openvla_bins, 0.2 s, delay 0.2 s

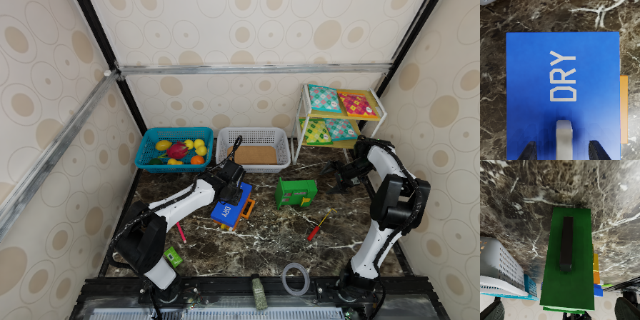R 354 93 878, -60 48 64, 6 83 -56, 88. L -31 145 867, 18 28 94, 91 32 -27, 40. Camera 875, 0 -64 -77

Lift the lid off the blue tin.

128 128 128 128 128 128 236 128 128 128 128 128 129 0
